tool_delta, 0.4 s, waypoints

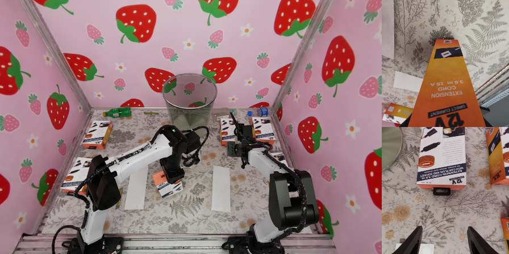R 219 787 511, 1 81 58, 100 1 -3, 61. L -83 739 346, -15 99 -6, 42 1 -91, 49. Camera 885, 0 77 63, 100 0 0

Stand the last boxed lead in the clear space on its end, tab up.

R500500500501501500501 L505500517498494500546
